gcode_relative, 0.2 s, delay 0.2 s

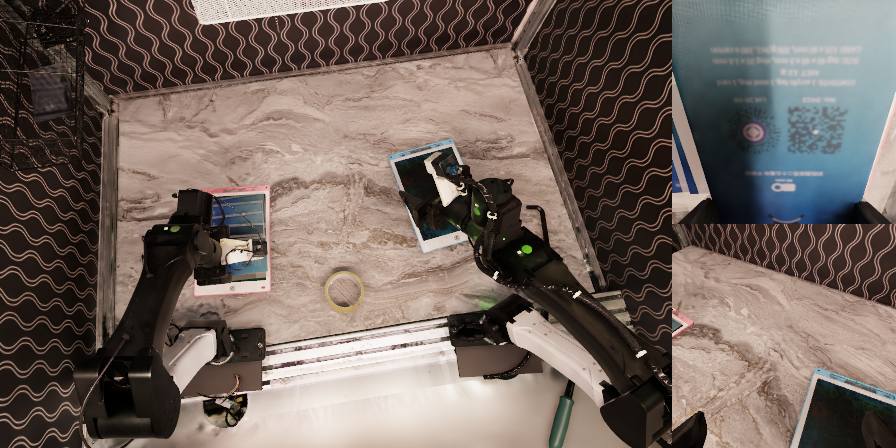R 281 -145 199, 76 49 -43, 55 -83 2, 91. L 187 288 65, 9 -2 -100, -99 -4 -9, 75. Camera -25 36 918, 31 -1 -95, -7 -100 -2

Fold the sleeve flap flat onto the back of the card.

T1 G91 G1 X-1.2 Y-4.1 Z1.2 A-0.1 B0.0 C-0.1 S92.0
T2 G91 G1 X-3.7 Y5.2 Z-1.2 A0.0 B-0.7 C-0.8 S61.8
